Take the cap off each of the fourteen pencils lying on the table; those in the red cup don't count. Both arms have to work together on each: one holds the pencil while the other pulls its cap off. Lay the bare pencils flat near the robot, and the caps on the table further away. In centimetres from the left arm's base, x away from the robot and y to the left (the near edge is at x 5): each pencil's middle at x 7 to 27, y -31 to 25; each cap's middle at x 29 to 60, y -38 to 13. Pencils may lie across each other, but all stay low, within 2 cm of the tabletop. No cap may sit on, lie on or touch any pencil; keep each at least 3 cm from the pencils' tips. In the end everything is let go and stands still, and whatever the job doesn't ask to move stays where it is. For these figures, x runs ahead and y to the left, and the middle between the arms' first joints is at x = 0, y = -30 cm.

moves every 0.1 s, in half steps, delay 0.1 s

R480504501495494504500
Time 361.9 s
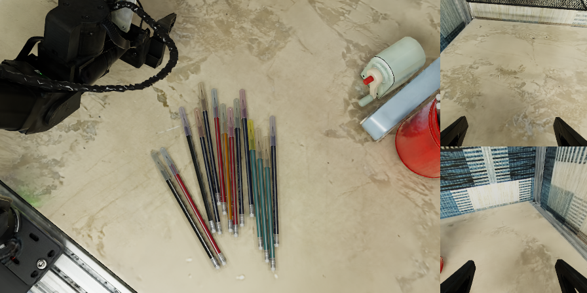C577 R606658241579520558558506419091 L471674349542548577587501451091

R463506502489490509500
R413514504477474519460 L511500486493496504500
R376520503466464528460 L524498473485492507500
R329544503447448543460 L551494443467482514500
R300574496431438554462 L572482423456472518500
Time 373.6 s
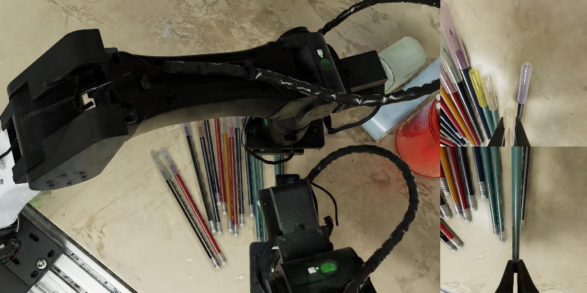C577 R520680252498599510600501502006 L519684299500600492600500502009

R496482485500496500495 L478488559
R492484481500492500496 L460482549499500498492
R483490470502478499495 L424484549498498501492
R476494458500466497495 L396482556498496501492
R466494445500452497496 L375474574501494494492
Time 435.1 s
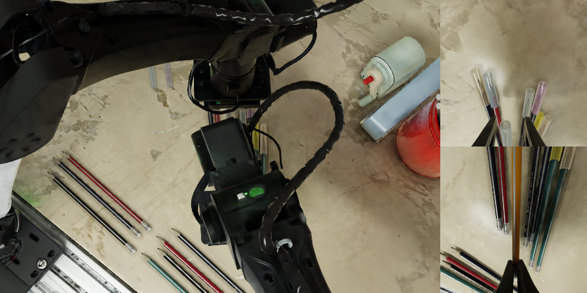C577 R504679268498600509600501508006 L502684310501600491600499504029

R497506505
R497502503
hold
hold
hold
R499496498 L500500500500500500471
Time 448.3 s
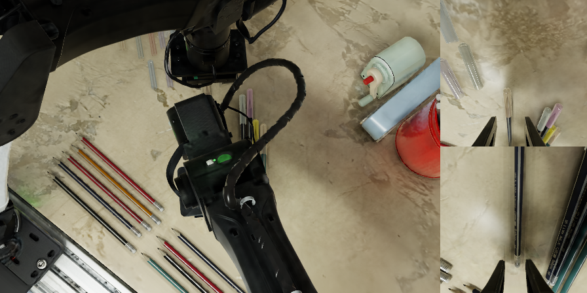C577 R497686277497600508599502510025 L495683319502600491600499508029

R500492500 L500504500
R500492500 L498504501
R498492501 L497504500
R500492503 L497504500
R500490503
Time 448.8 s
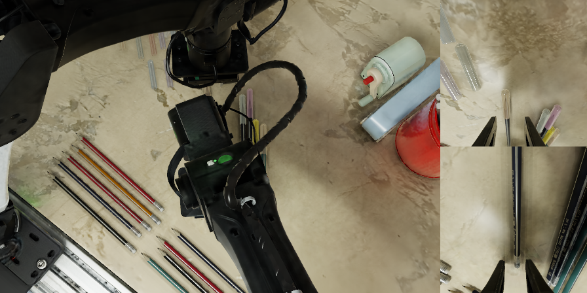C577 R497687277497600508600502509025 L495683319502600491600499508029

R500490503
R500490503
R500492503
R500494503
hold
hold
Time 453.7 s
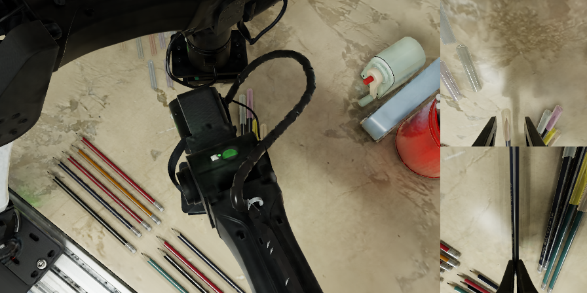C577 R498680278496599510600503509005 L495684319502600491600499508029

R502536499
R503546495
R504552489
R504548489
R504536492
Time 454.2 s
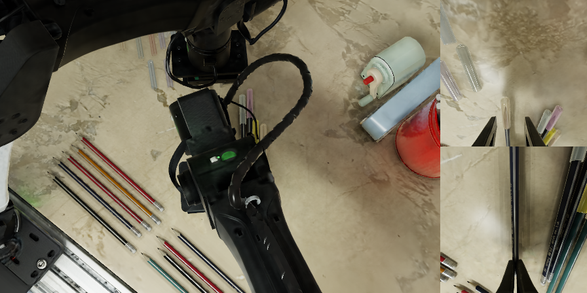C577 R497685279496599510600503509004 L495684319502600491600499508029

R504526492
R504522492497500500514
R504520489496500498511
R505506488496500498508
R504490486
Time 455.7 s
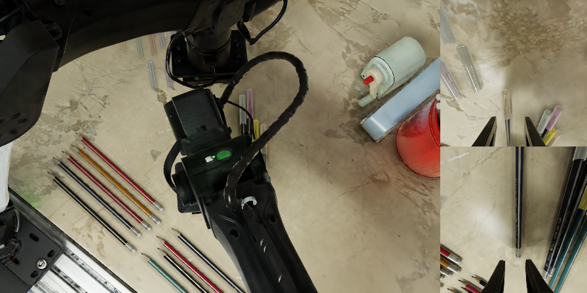C577 R496683277497600509599502510025 L495684319502600491600499508030

R505508496
R506512501
R507510502
R506510498
R505508493
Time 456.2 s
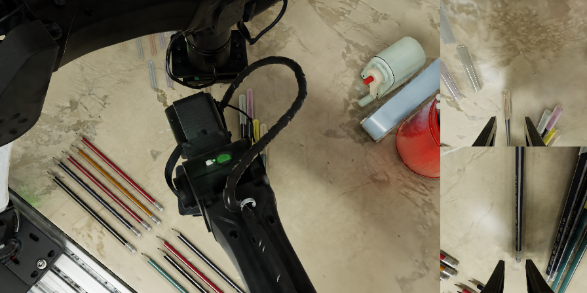C577 R496684278496599510599503510025 L495684319502600491600499508030

R505508491
R505508491
R507508489
R507508489
R505506491
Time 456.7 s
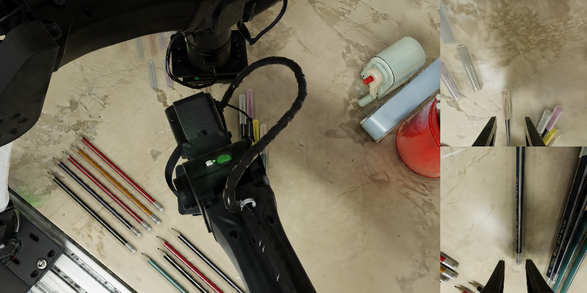C577 R497685277496599509599503510025 L495684319502600491600499508030

R503500495
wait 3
R500496500
R501496502
R500496503
R500494503
R500494503
R500494503
R498500504
R498506504501502502500
R501516504
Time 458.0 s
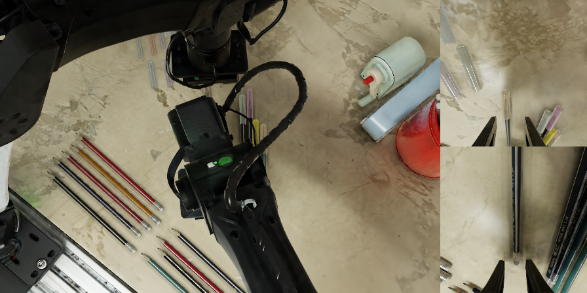C577 R497686277497600509600503509025 L495684319502600491600499508030

R501526504
R502532499
R499534498
R499532498
R499532498
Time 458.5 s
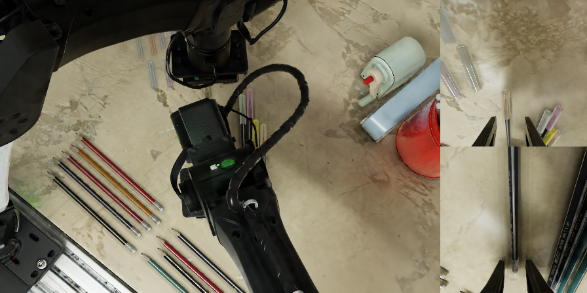C577 R497688278496599511600503509025 L495684319502600491600499508030

R499530496496502498475
R501530494494502499475
R500506490494502499491
R499484486494500499500
R499450483494500499500
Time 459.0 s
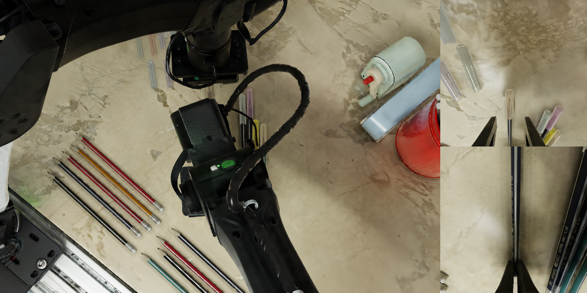C577 R497688278496599512600503508006 L495684319502600491600499508030

R499414480
R499404486
R497406490
R498448491
R500490490494500499496
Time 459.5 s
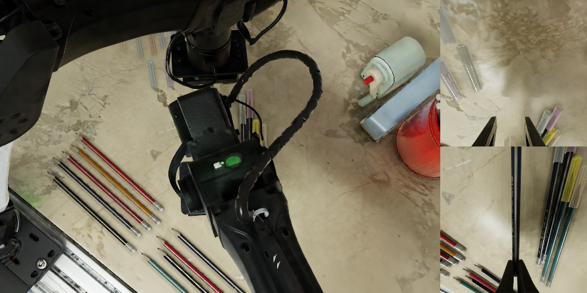C577 R498675277496599513600503507006 L495684319502600491600499508030

R499524498493500498495
R498540507
R496540508
R497540505494500499496
R494534502494498499495
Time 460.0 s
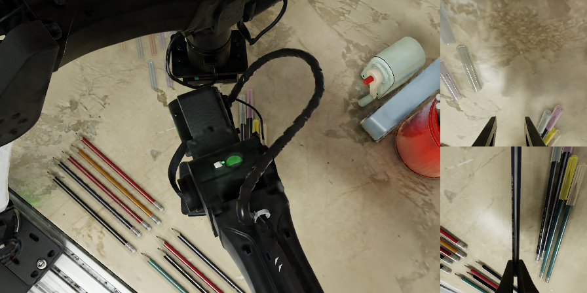C577 R498676277496599512600503507006 L495684319502600491600499508030

R496530501
R496528498494498499495
R496528498494498499496
R496526498494498499495
R497518497
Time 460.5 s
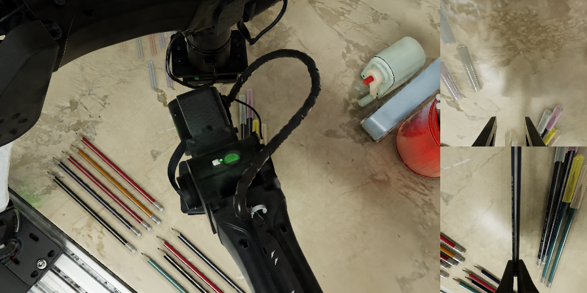C577 R498679278497599510600502507006 L495684319502600491600499508030

R499506498
hold
hold
hold
R500492500 L501500502500500500471
R499488498 L500500500500500500471
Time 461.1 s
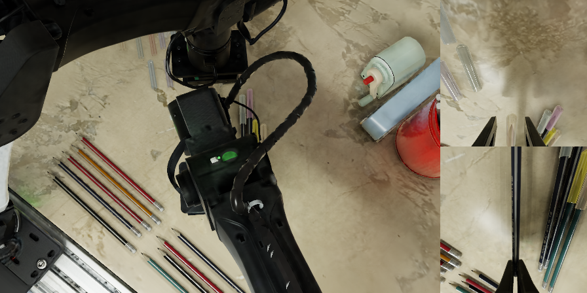C577 R498680277497599510600502507006 L495684319502600491600499508013

R500488500 L501500504500500500488
R500488503 L501500507500500500492
R500488503 L500498526500500500492
R500488503 L500498544500500500492
R500486497 L500496560
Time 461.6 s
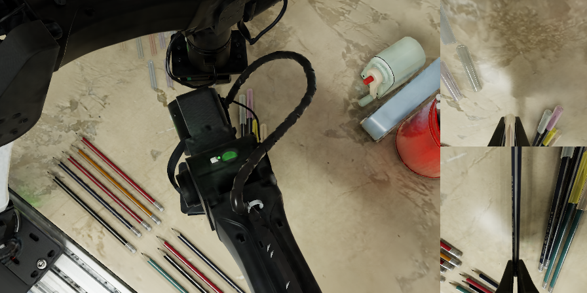C577 R498680278497599510600503508006 L495684322501600491600500507009

R500484490 L497494572
R491484489502492499496 L484494575499498498492
R484482487502480499495 L476494574499496498492
R459482487502450496495 L457494587498494501492
R437482489502424493495 L446496601500494500492
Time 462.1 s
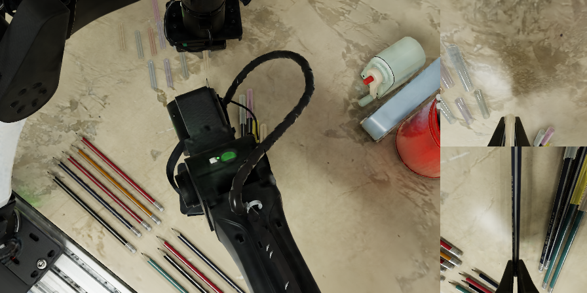C577 R495679277496599509598502519006 L490683337502600491599499512009

R417490496505402493496 L441504611500494500492
R411506498505390491495 L438510610500494500492
R430538490501402489495 L449522589498496501492
R448554491498418488496 L462530567
R472556494499446493496 L479534535
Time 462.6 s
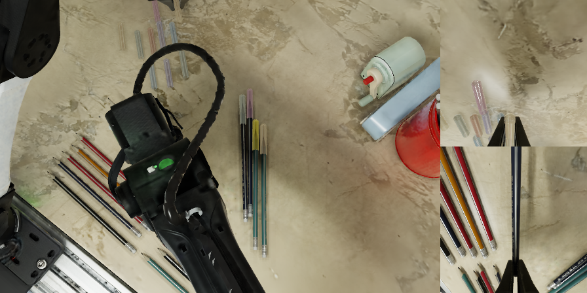C577 R481682276495599509575498567006 L479686356503600491598499520009

R485550504502468496496 L493532516
R492530506504484499514 L500520510502504499514
R497522503502490499510 L503514510503502497509
R499506498500494497507 L502496509502502499507
R499490496 L502476509
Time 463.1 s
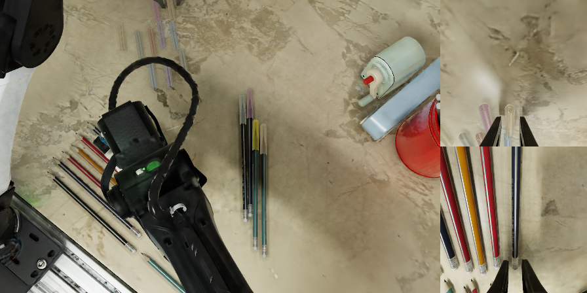C577 R479686277494599510566497575015 L478688357502599490598500518018

R504470492499500498500 L506450501
R508452491499504498500 L512426493
R528452477500518500505 L531436456502506499512
R545452466500534503505 L550448423502510499512
R569456446501552504500 L576458381503512497507
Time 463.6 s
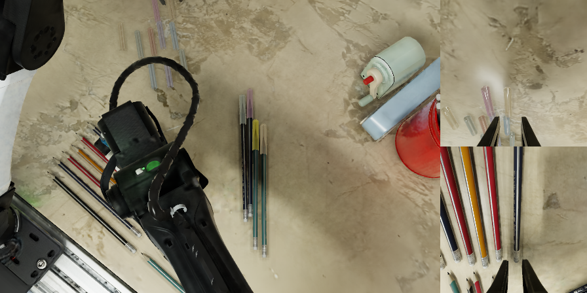C577 R482684273496600506568498573020 L481682352501599488599501515029

R582460443502566506500 L591466358505512496500
R592468442506576508500 L603472348508510494500
R592472445508582509500 L612476349511508491500
R588476446509582508500 L611480355510506490500
R583478450509582508500 L608480360508502488500
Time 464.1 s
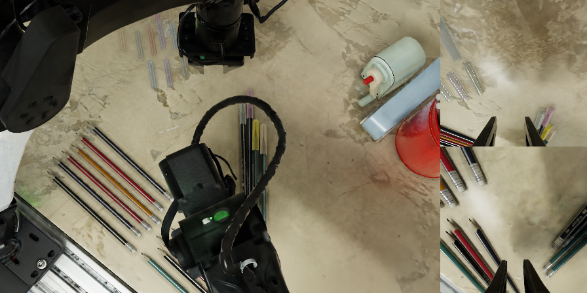C577 R503681257498600505594500533020 L502680314496599489600504497029

R570482459509572508500 L593484383507500489500
R562488465508564506500 L578486400504496489500
R542498481509546505500 L557496438502494490500
R525510493508530504500 L547506469502492490500
R511514504508518504500 L536516494502490490500
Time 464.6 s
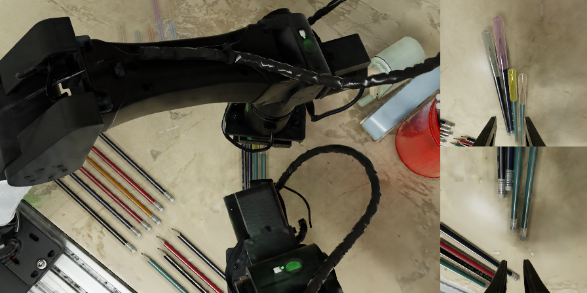C577 R514682249498600506600502503020 L513680295496599490600503492029

R506516511507510502500 L530524502502492493500
R503512510507508502500 L524522504502494493500
R504510507504506502500 L518520503501496494500
R503510500 L514514501
R504508499 L511512501
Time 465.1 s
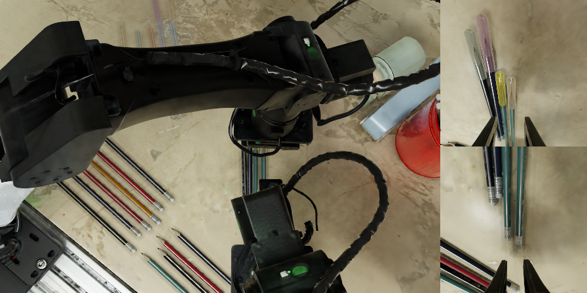C577 R514684251497599510600503500020 L515682296500600491600500495029

R503508495 L508512501
R503506495 L507512499
R502506493 L504510499
R502506493 L502508499
R503506495 L502504499
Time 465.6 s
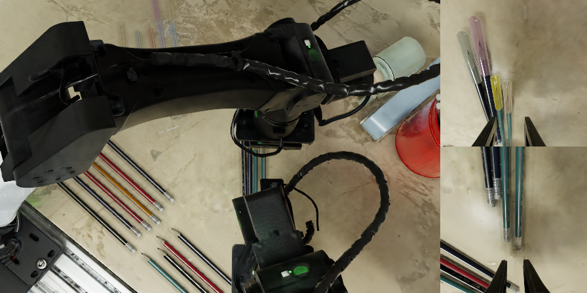C577 R514684251497599510600503499020 L516684296500600492600499496029

R502504496
hold
hold
hold
hold
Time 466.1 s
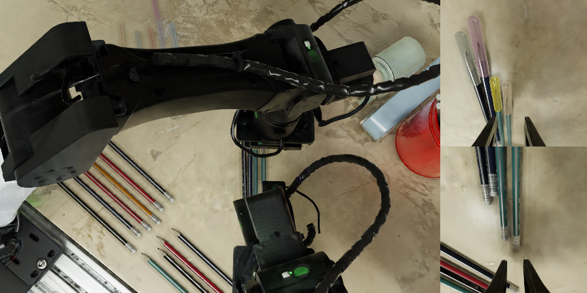C577 R514685251497599510600503498020 L516684296500600492600499497029

R501506504
R504510507 L500498500
R506518511 L501498502
R507520515 L501498504
R502512522503498500500 L501498504
R498502530506498501500 L502498506
R495494538507496499500 L504496507
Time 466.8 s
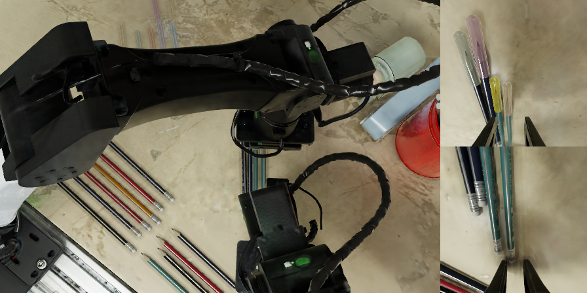C577 R515688252498600509600503496020 L516684296500600491600500497029

R495492548507496499500 L503494510
R496496542507496499500 L505492512
R497500528506496501500 L506492513
R498502517504496499500 L506490511
R498502517504496499500 L505490512
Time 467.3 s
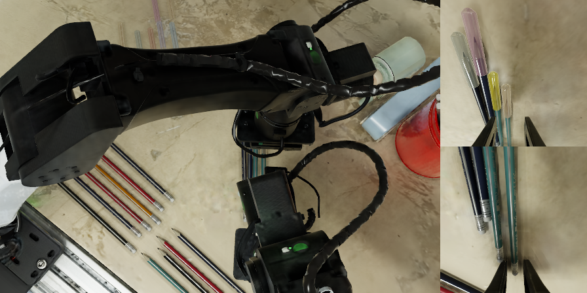C577 R515688256497599510600503496020 L516685296500600491600500497029

R500502516504496499481 L503490510
R499502514504496499481 L503490510
R498482510503494500493 L500492510
R497462505 L500492510
R497434497502496499495 L500492510
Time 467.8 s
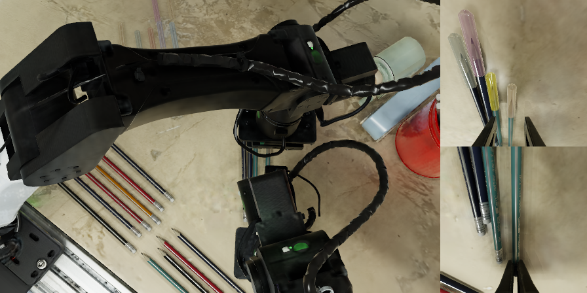C577 R515688257498599511600503496006 L517685296500600491600500496029

R500406490500496500496 L500492510
R502402483 L499492508
R503408485 L499494506
R503444487
R502474493
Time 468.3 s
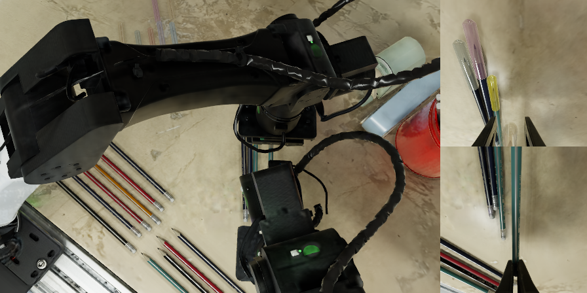C577 R515677256498599510600503496006 L517684298500600491600499496029

R501500502
R500516510
R499516511
R499514506
R498506501
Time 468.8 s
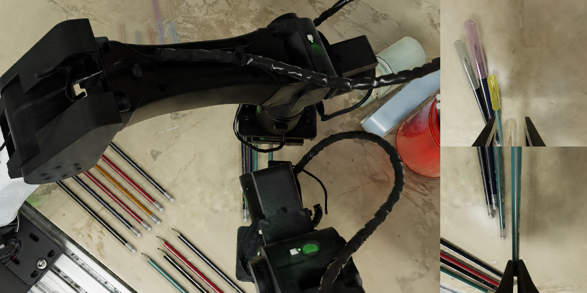C577 R515679256498600510600502497006 L517684298500600491600499496029

hold
hold
hold
hold
hold
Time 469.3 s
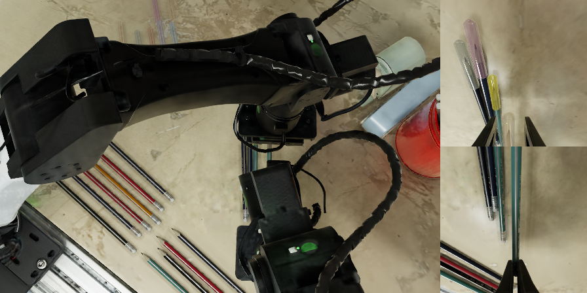C577 R515680256498599510600502498006 L517684298500600491600499496029

hold
hold
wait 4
R501496502
R501492502 L500500500500500500471
R501486502 L500502500500500500471
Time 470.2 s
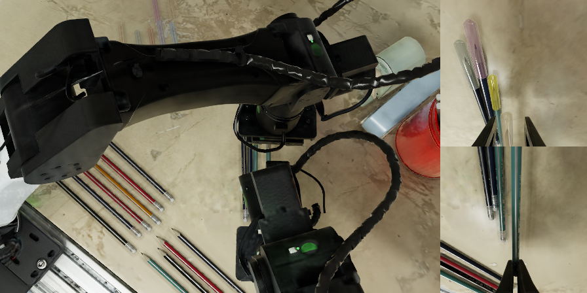C577 R515680256498599510600502498006 L517684298500600491600500496011

R500486503 L500502503500500500488
R500486503 L502500506500500500492
R500486503 L502500524500500500492
R500486503 L503498542500500500492
R497484497 L501496558
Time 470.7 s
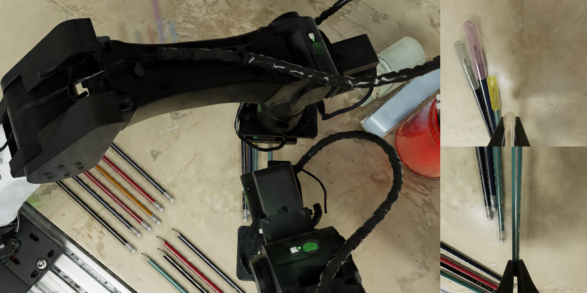C577 R516680256498600510600502497006 L518684301500600491600499496009

R498482491 L498494567
R487482497502492499495 L479488563500498500492
R477486506502484499495 L461484560500496503492
R443490531502460496495 L431486574498492504492
R414490560502440496495 L411484591498488504492
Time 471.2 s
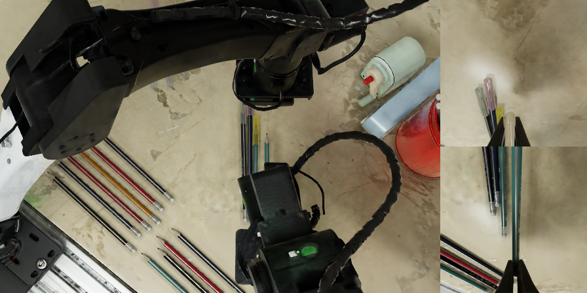C577 R513677256497599510600502504006 L514683314501600491600499501009

R388500584502418493495 L391486607498486501492
R379510589500404490495 L382480612500484500492
R384522579498402488495 L393480606503488497492
R391528572497402487496 L406486597505490496492
R421544546495422488495 L431504567505496496492
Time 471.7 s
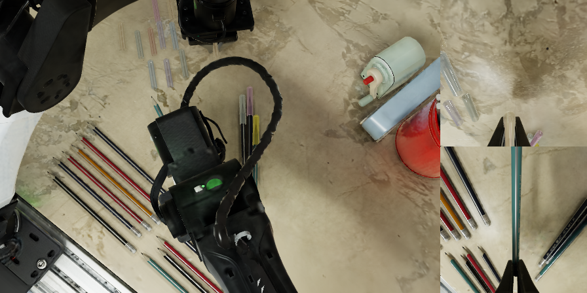C577 R488677277493599513583498556006 L492684339501599489598501518009

R446558529495438488496 L451522548503500497492
R478564505491462489495 L478532521
R492562499494478492495 L494536508504506499492
R496546498496490495514 L499534498503504500514
R497532500497494497510 L497528497501504502509
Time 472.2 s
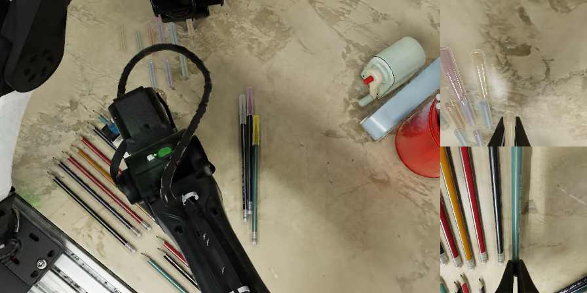C577 R482685280494599510566496575012 L486688345503600491598499519015

R497516500497496497507 L499500498501504502507
R497502497 L497478497
R502482493497504497500 L501450489
R506464492499508498500 L509426482
R528466477497528500510 L528432452501510502512
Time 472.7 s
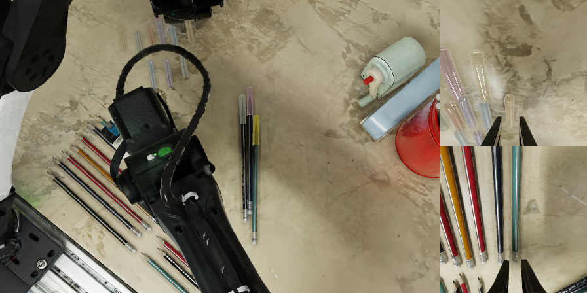C577 R482684280495599509565497576015 L487685345502599490598500518018

R549464465500548503510 L544444418503514500512
R575466449499572506506 L561458382503518500507
R589472448504588507500 L571468362503518500500
R593482452505598509500 L574476360503518500500
R590488452505602509500 L575482364502516499500
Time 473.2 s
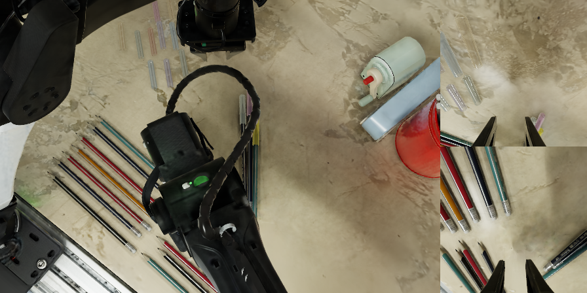C577 R497680267497600506588500547025 L501680323499599489600501503029

R575492462506594508500 L567486383503512497500
R566496470506584508500 L561488398505508496500
R542506489508562506500 L542498432
R527516501507544505500 L530508460503498495500
R511522514508526504500 L519516485502494496500
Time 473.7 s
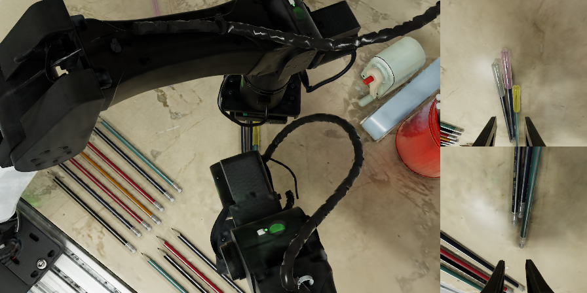C577 R510681258498600506600502503025 L512680302499600490600501491029

R504524517507516502500 L510524497502494499500
R500520516506510501500 L503526497
R500518513503508500500 L499526496
R502516506500506500500 L496520495
R503518503 L495516497
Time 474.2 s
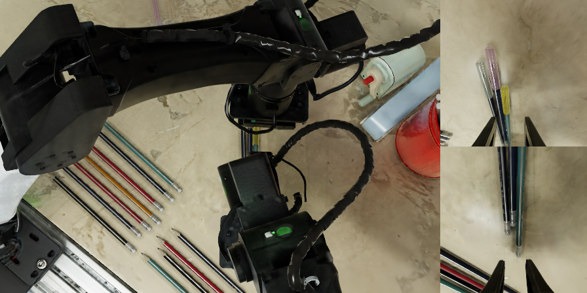C577 R510683260497599511600503499025 L514682303501600491600499494029

R503518500 L493514498
R504518499 L492514496
R503518497496504498500 L492512496
R503518497496504498500 L496508498
R503516497
